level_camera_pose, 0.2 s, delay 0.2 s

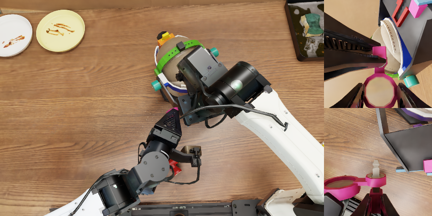R 47 649 209, -30 95 9, 90 25 34, 11. L 9 648 200, 36 23 90, -23 96 -15, 33. Camera 888, -3 94 33, 100 3 0
R512662302470595509590525534011 L502662300536523590477596485033

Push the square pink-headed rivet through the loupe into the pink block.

R511662304470595508590525535000 L502662300536523590477596484000
